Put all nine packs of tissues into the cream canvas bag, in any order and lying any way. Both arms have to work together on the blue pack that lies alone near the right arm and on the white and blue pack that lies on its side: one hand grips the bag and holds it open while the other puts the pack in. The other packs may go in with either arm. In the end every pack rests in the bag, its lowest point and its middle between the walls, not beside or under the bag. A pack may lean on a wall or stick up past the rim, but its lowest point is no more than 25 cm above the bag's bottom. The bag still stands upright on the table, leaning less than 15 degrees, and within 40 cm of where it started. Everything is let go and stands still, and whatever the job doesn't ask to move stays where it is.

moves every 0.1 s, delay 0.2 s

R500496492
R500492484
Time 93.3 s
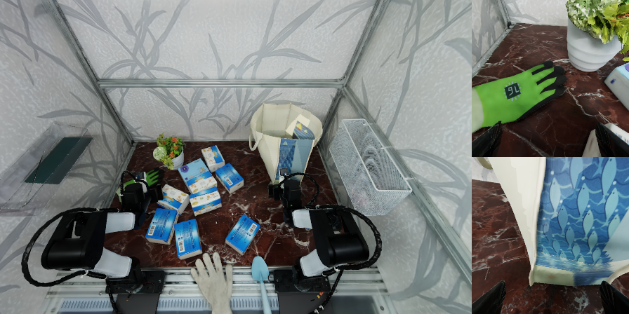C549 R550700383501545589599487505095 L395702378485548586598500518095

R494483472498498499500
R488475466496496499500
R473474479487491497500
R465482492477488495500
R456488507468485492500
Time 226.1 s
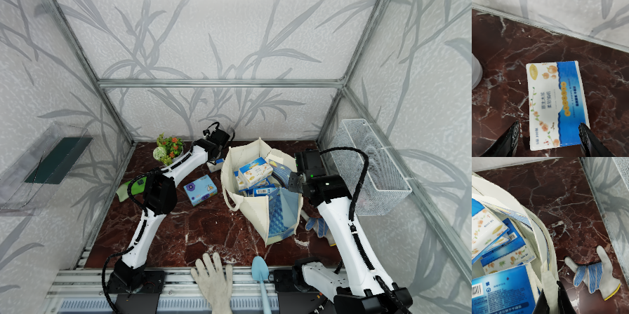C549 R556656354516579559597497477008 L465693421482576562595496532061

L502503505504497502500
L502503504504497502500
L501504504503498502500
L501503503
L500501502
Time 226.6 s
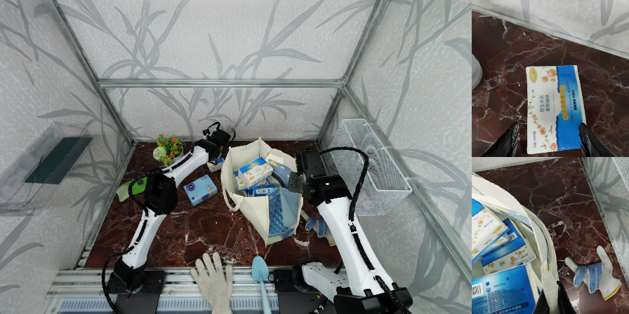C549 R556656354516579559597497477008 L465693422480574564594495534061

L499500502
L499501500
hold
hold
hold
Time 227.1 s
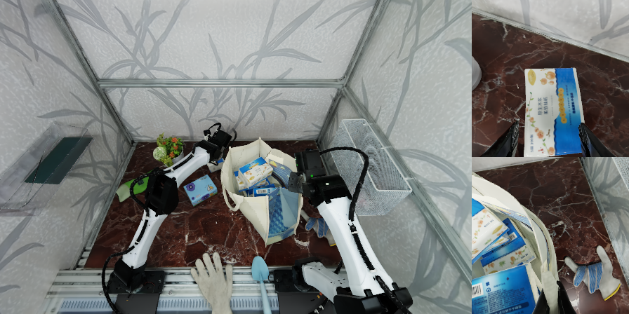C549 R556656354516579559597497477008 L465693423479572566594495535061

L499502499
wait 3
L500501499499500500534
L500500499499500500534
L501505501499500500519
L502510503
L505521507
L507527511
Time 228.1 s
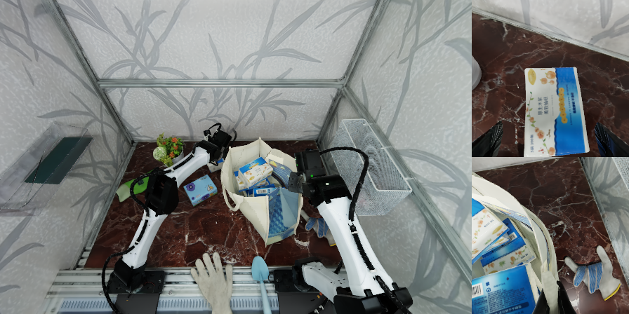C549 R556656354516579559597497477008 L465694423479573565594496535094

L506526514
L504521515503499498500
L503515515504500498500
L501511515504500498500
L500507513503500498500
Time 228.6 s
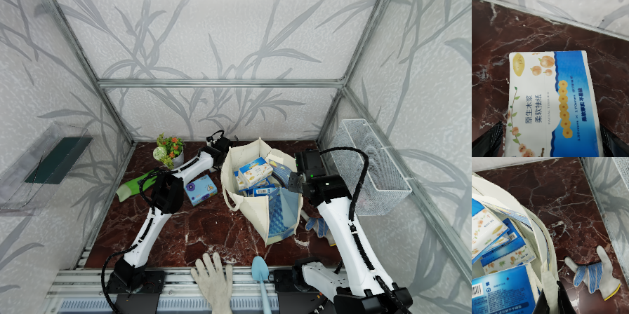C549 R556656354516579559597497477008 L467707424477574563594499535094

L498506513502500498500
L497505512
L497503512503500498500
L498503511
L499502510
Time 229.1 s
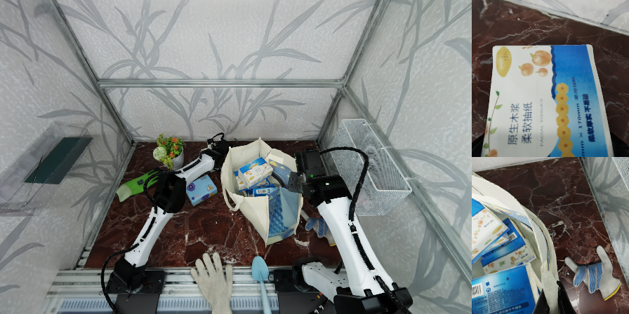C549 R556656354516579559597497477008 L467713427477574564593498536094

L498506508
L497509507
L497509507
L497506507
L498502506
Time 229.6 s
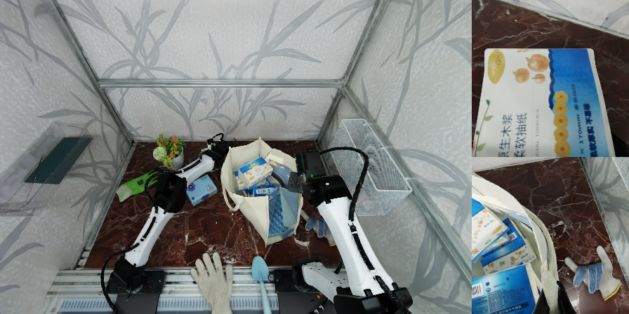C549 R556656354516579559597497477008 L467714429478573565593496536094

L498498506
L499497506
L499497506
L499497505
L499497505
L499497504
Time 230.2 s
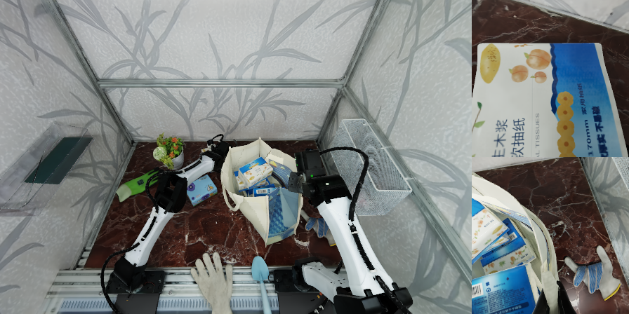C549 R556656354516579559597497477008 L466716429478573565593496536094

L501497502
hold
hold
hold
hold
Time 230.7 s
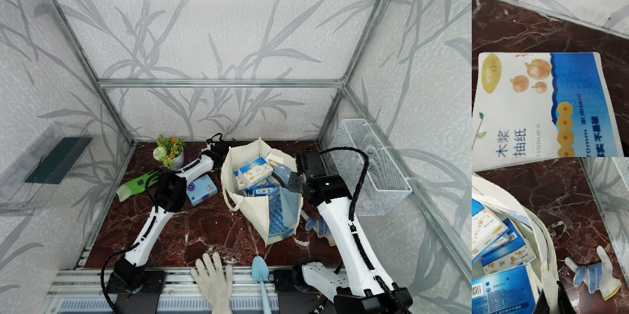C549 R556656354516579559597497477008 L466715430479573566593495535094

L500500500499500500494
L500500500499500500494
L500500499499500501489
L499502497499500501489
L498502497499500501489
L498502497499500501489
L499498496499500501489
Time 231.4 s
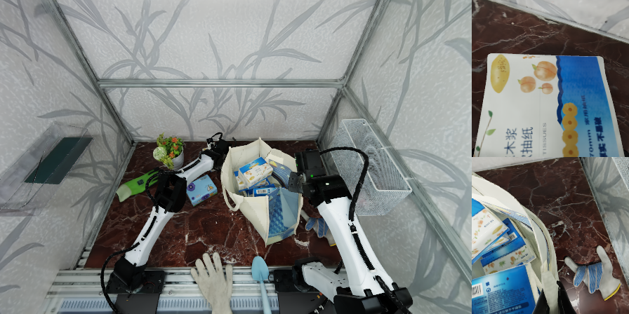C549 R556656354516579559597497477008 L466715431479572566593494535081

L499494495499500501489
L500477491499500501494
L502460487499500501494
L505434484499505499494
L508409484500509495504
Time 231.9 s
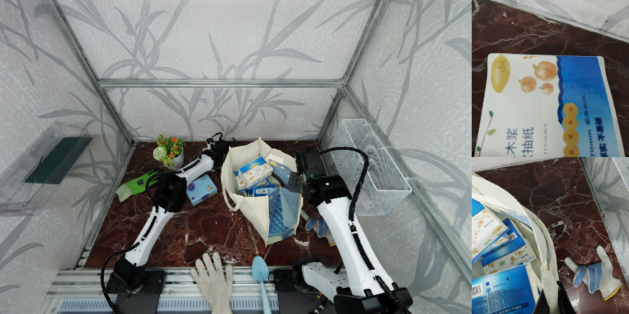C549 R556656354516579559597497477008 L466715430479573566593495535078

L517387487505516491500
L524372491510521489500
L527370490513525488500
L529377488514528489500
L531387483515530491500
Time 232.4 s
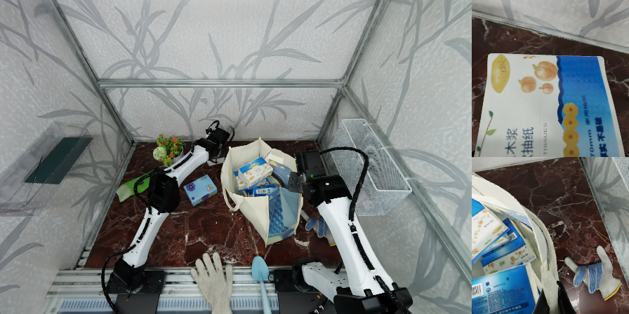C549 R556656354516579559597497477008 L470686426494575566598491520078

L533392480517532491500
L536394473519534492500
L540390467521535491500
L546394456521538492500
L550400447520541494500
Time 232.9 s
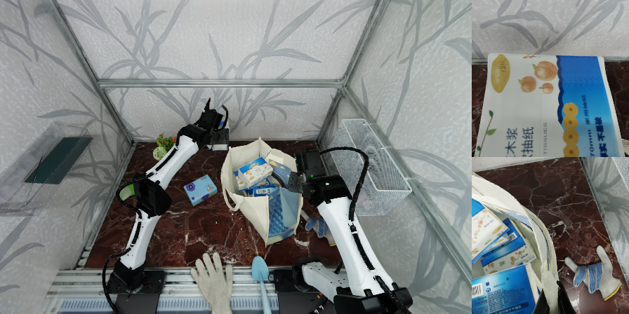C549 R556656354516579559597497477008 L478660421521568571598483487078

L550420435517542498500
L549437429514543501500
L547459422509543504500
L546473419506543504500
L544485419502541503500
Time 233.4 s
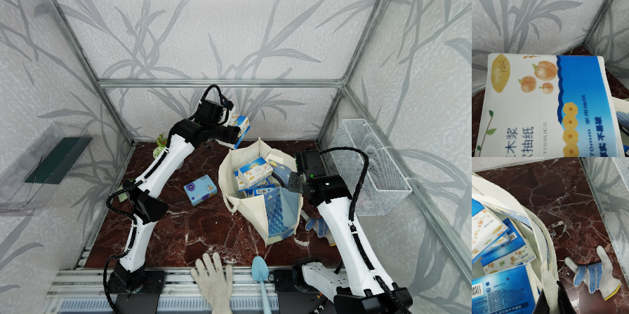C549 R556656354516579559597497477008 L498639400556560558577488437078

L541490419500540502500
L537494424498536500500
L534500428495534499500
L531508434493530499500
L530514442492527499500
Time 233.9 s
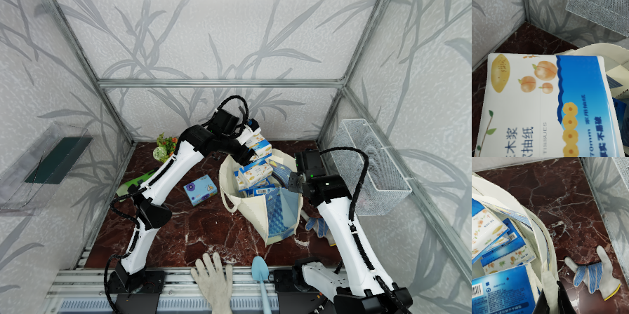C549 R556656354516579559597497477008 L515644374570567524542488410078

L529520452493524500500
L529524458493521500500
L525525469494516499500
L521521476496513497500
L517518486498509495500
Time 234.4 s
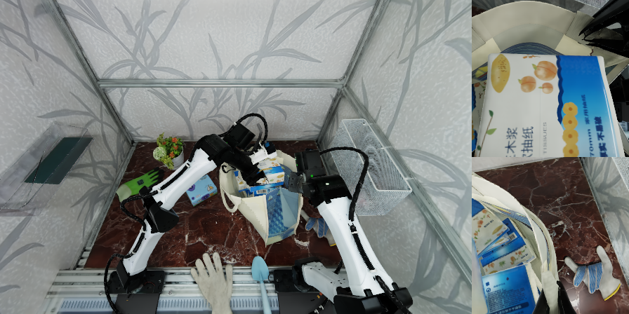C549 R556656354516579559597497477008 L524655358569572500520480404078

L517513493501506493500
L516502497504504490500
L513493497504503490500
L508489496503503492500
L507489495502503493500
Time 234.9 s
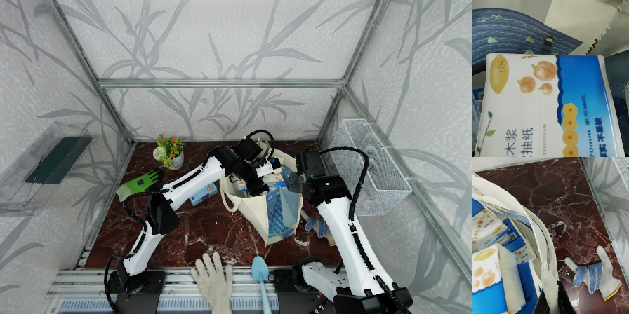C549 R556656354516579559597497477008 L528670355567574491514476404078

L505489494501503494500
L503488492500503495500
L502487492500502496500
L502487491500502496500
L501487491500502496500
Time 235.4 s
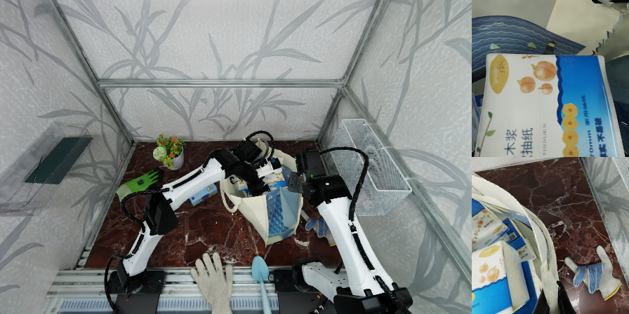C549 R556656354516579559597497477008 L530671356569572493513478403078

L501487491500502496500
L502487492499502497500
L502488494500502497500
L502490495
L502491496
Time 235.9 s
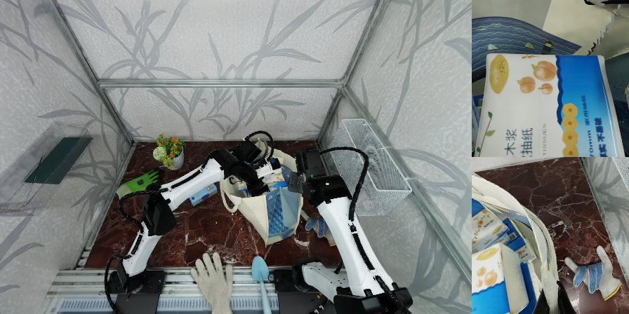C549 R556656354516579559597497477008 L529670355570571492512477403078

L502492497
L501494499
L500495501
L500495501
L500496502
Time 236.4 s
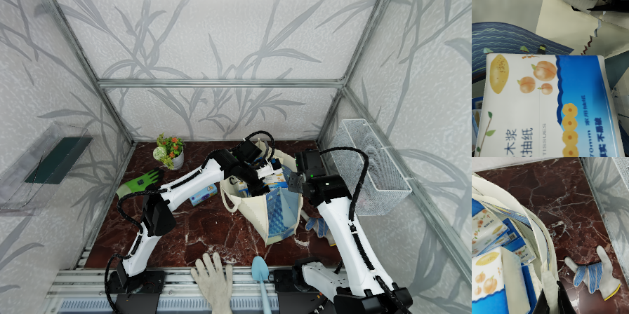C549 R556656354516579559597497477008 L530669353571570491511477403078

L500496502
L500496502
L500497502
L500498502
hold
hold
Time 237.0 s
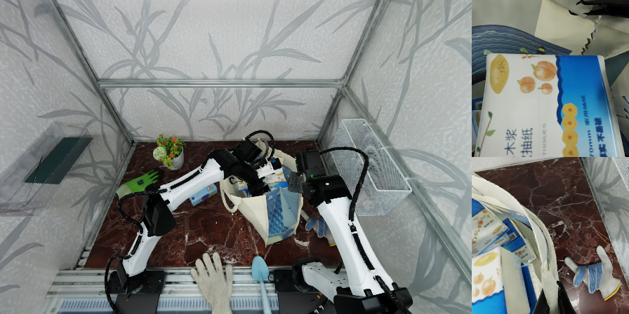C549 R556656354516579559597497477008 L530668353571570491510477403078

hold
L500499501500500500518
L500499501500500500518
L500500500500500500512
L499504499
L497503500
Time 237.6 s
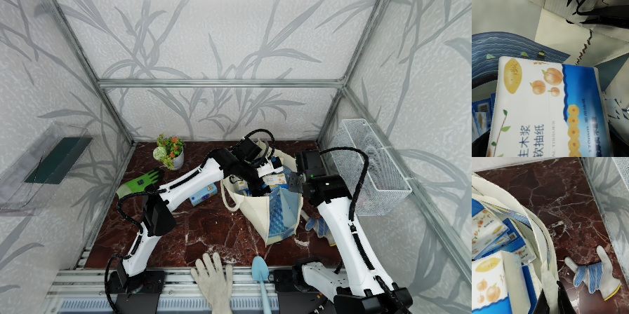C549 R556656354516579559597497477008 L530666353572569491510477403094

L495499500
L491488500
L488477500
L483468502
L478469503499499502500
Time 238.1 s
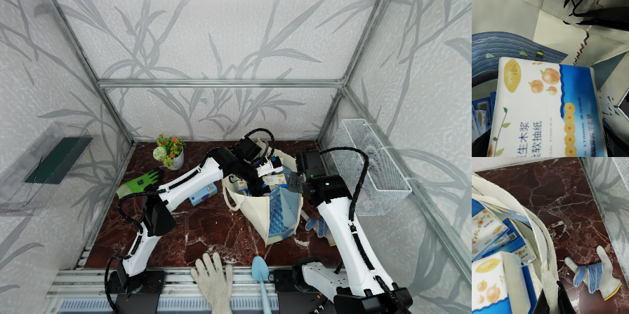C549 R556656354516579560597497477008 L530664353572569491510477403094

L467477504499496506500
L458485507498494509500
L441494513499489514500
L427489519502484516500
L416490521503481517500
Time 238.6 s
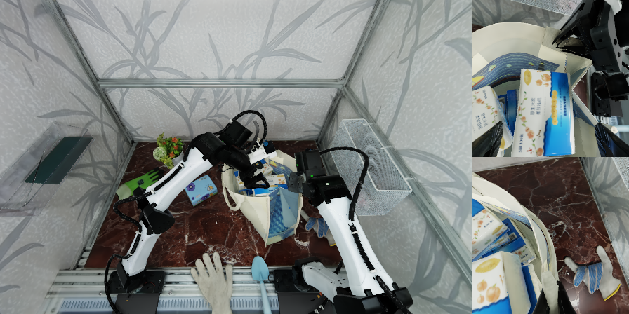C549 R556656354516579560597497477008 L521646355573568496513480403094

L411496522503479518500
L412518523499479520500
L416535526496479521500
L422551527494482521500
L426557527494484520500
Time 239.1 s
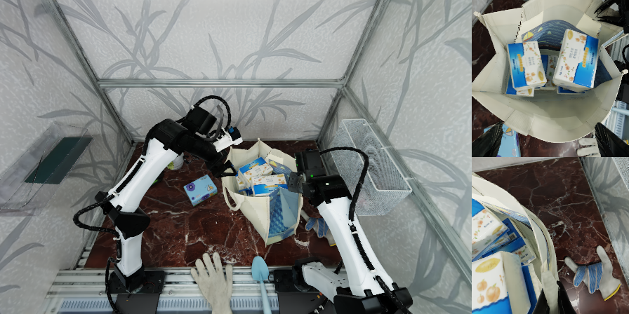C549 R556656354516579560597497477008 L489639362561578515539487409094

L431560525496489519500
L435559525499493517500
L441561525502498515500
L444563525503502513500
L455567524504505511500
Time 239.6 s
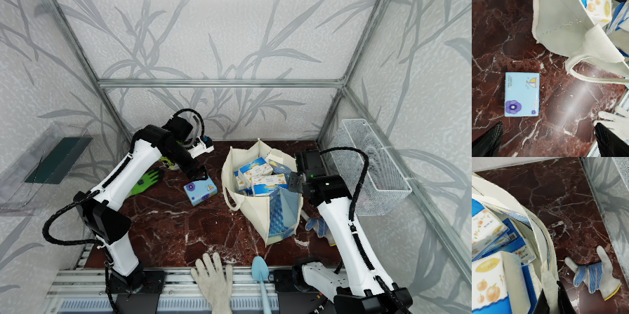C549 R556656354516579560597497477008 L460660369539591516558489419094

L463569523505506509500
L479562519506506507500
L490555517506505505500
L497539516506504503500
L499531514504502503500
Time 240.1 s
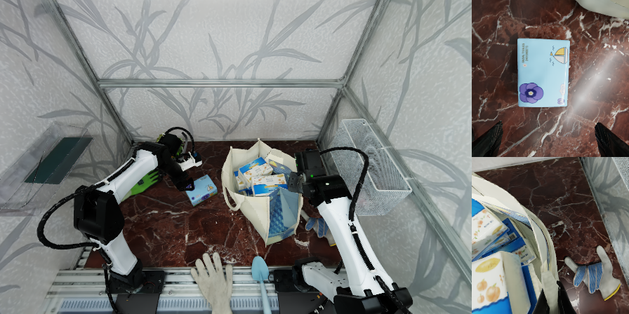C549 R556656354516579560597497477008 L445685373530594514557494418094

L498524510501501503500
L497521506499500503500
L496522501497500504500
L495523499496500504500
L495523498495500504500
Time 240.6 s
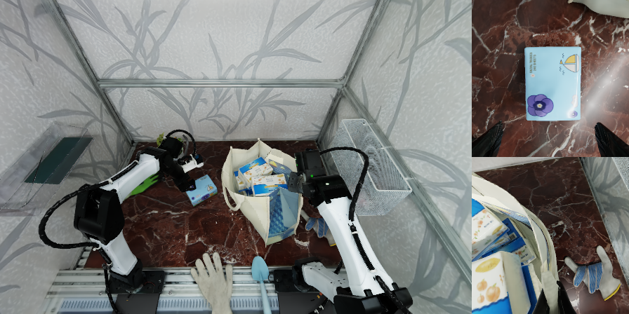C549 R556656354516579560597497477008 L446688377532593521555500416094

L495523497495500505500
L495519497495500504500
L496512498497500503500
L498504499
hold
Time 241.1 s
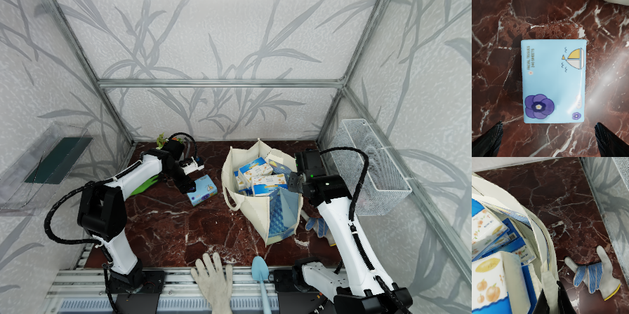C549 R556656354516579560597497477008 L445694377529594518555499416094

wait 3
L501505500497501498500
L503510501495502497500
L505522504490503493500
L508529507487505490500
L509526508489504490500
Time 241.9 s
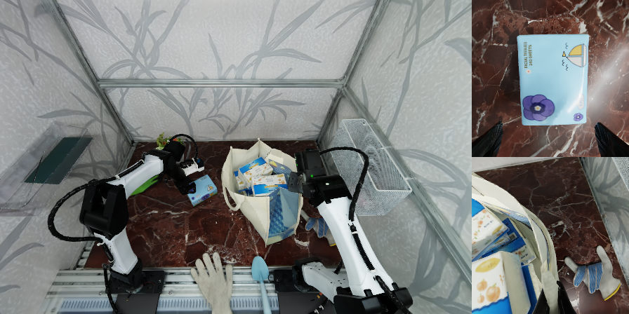C549 R556656354516579560597497477008 L445697377528595514554497416094

L510520506493504492500
L511510501498502493500
L512503501501500494500
L512500498501497495500
L512499493500495496500
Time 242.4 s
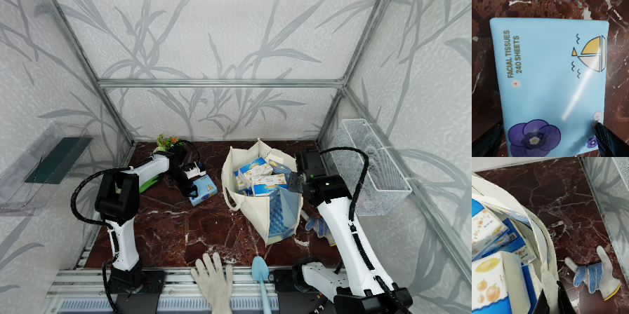C549 R556656354516579560597497477008 L446709378534594501550483415094

L511496494501494498500
L511493494503495499500
L510493496504495500500
L506494498504495501500
L504495500504494502500
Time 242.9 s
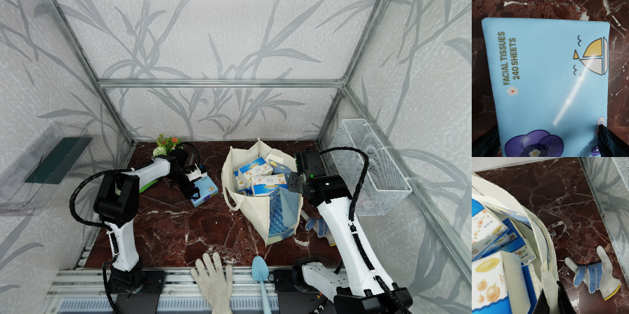C549 R556656354516579560597497477008 L448711376536593504554482418094

L503495500505494502500
L503496500505495502500
L504497500505495502500
L504500501504495502500
L504503501503495502500
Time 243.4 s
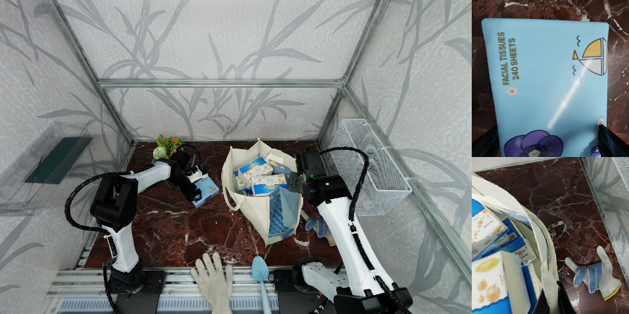C549 R556656354516579560597497477008 L449711375534594508558486420094

L504506501503495502500
L503510502504495503500
L502513502505495505500
L500515504506495506500
L498518505506495508500
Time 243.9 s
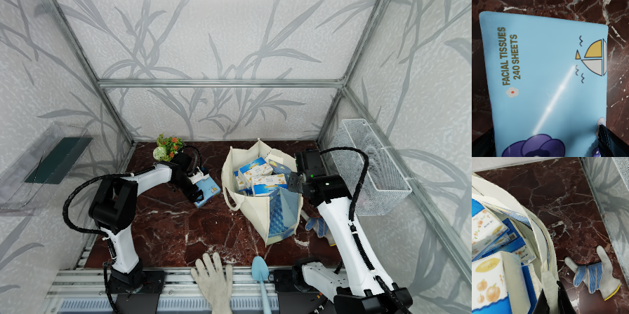C549 R556656354516579560597497477008 L452711374535593511561487422094

L495520505505495509500
L493523504505495510500
L491526503504494511500
L488526502503494511500
L486526501501495512500
